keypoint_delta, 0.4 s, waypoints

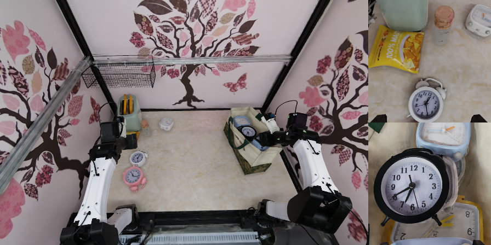R 391 656 453, -26 77 59, 94 6 34, 69. L -282 641 427, -6 72 69, 100 0 9, 70. Camera 891, 0 77 64, 100 1 0

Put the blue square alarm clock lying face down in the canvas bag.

R503493501523492521473485506 L500500500505500500496500500
